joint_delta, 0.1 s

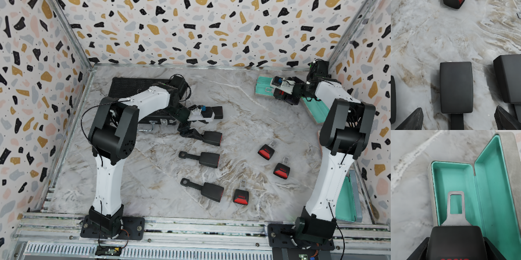R joints -9 137 107 -29 -31 -80, 574 -308 44, 52 44 -73, 85 -28 43, 51. L joints -23 124 90 -47 48 76, 353 22 64, -18 -72 -67, -97 22 2, 74. Camera -94 32 823, 51 2 -86, 5 -100 0

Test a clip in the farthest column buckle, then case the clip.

R505499499525513510459 L500500500500500500502
